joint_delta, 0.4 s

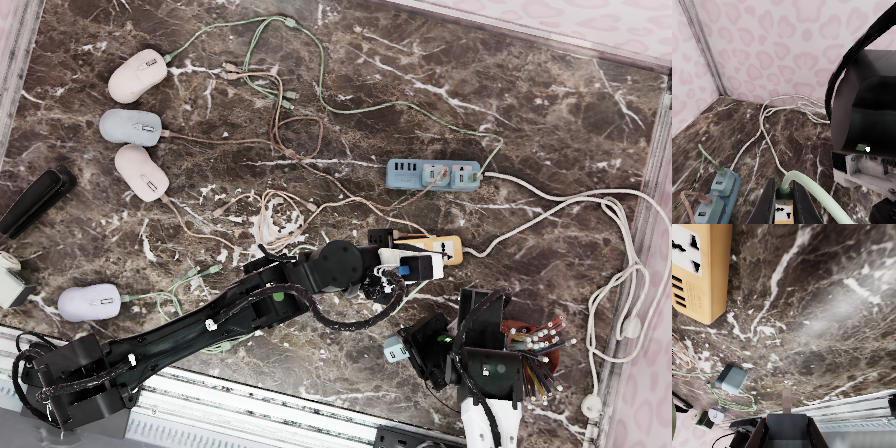R joints 8 76 53 -66 -25 55, 198 -204 116, -5 43 -90, -73 -63 -26, 26. L joints -52 114 88 10 19 8, 328 -201 246, 30 -91 -28, -95 -31 -3, 14. Camera 305 -52 1169, 4 0 -100, 24 -97 1

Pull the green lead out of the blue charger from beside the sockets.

R657332409572638501474 L516508537470513506486
